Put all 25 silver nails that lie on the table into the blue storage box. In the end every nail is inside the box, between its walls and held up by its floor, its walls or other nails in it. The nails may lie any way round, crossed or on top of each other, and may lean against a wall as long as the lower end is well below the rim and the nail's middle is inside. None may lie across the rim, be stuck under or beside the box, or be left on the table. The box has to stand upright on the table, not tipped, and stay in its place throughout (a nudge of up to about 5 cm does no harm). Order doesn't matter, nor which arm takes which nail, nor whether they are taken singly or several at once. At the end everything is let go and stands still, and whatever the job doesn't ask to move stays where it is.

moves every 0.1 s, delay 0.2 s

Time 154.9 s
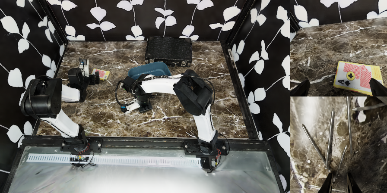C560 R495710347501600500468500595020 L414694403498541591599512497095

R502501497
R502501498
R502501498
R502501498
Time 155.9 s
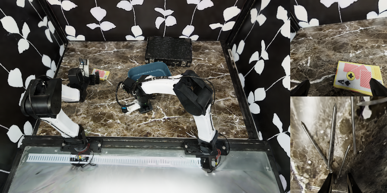C560 R496711346502600500469500595020 L414694403498541591599512497095

R501500499499499500480
R501500499499499500480
R501501498499499499493
R501501498
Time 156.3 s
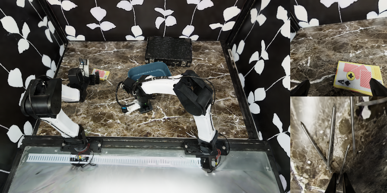C560 R496711347502600501469500595005 L414694403498541591599512497095

hold
hold
R501493498
R501486498
R500465500499500501499
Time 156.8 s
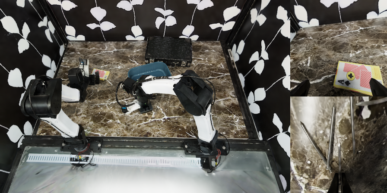C560 R496711346502600501469500595002 L414694403498541591599512497095

R495444506500500504499
R490426526503501510499
R490416542506501514499
R496432566508502517499
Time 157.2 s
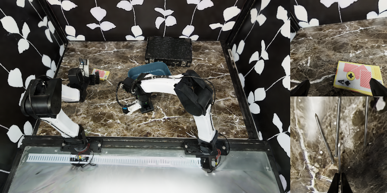C560 R498706344507600496468506595002 L414694403498541591599512497095

R501452583510502518499
R502474591512500518499
R498487596514499518499
R492506588511498514499
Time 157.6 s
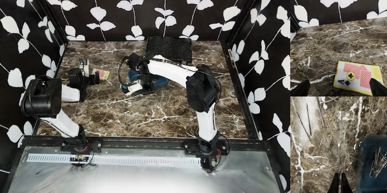C560 R498688364492600502473496596002 L414694403498541591599512497095

R488516581509497512499
R485523558503496506499
R487527539498495502499
R490521522497496501499
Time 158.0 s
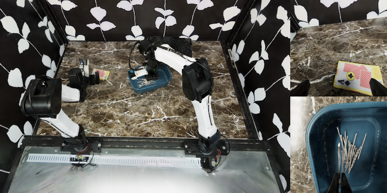C560 R501695388485599506475491597002 L414694403498541591599512497095

R494515512497497500499
R497505509
R496498512502500502499
R496494513504500503499
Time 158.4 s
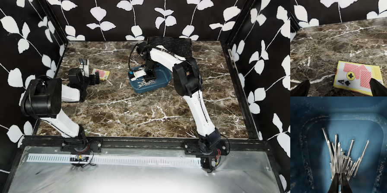C560 R500706392488599497471499596002 L414694403498541591599512497095

R495493514504501504499
R495493514504501504499
R495493514504501504499
R495493514504501504499
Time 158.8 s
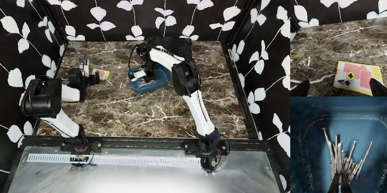C560 R500707392488599496471500596002 L414694403498541591599512497095

R496493514504501503499
R496493512504501503499
R497495508503500502499
R499497505
R499498504
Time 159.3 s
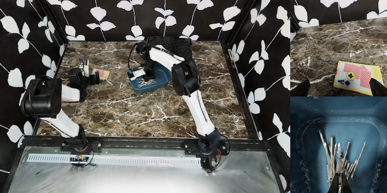C560 R498706394486599498471498596002 L414694403498541591599512497095

R499498503
R499498502
R499498501
hold
